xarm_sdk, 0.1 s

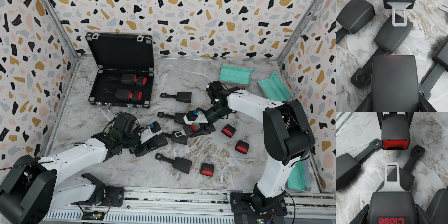R 263 -48 72, -30 69 -66, 93 37 -2, 51. L 206 102 59, 27 -67 -69, -91 -42 5, 48. Camera -94 32 823, 51 2 -86, 5 -100 0
right.set_servo_cartesian([263.2, -48.3, 72.3, -178.1, -48.8, 110.6])
right.set_gripper_position(475)
left.set_servo_cartesian([206.4, 101.5, 59.0, 176.1, -46.0, -62.6])
left.set_gripper_position(449)

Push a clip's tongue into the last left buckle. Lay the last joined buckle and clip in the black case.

right.set_servo_cartesian([265.3, -42.3, 82.1, -179.8, -50.0, 111.4])
right.set_gripper_position(98)
left.set_servo_cartesian([213.0, 91.5, 79.6, 179.1, -50.6, -66.7])
left.set_gripper_position(50)
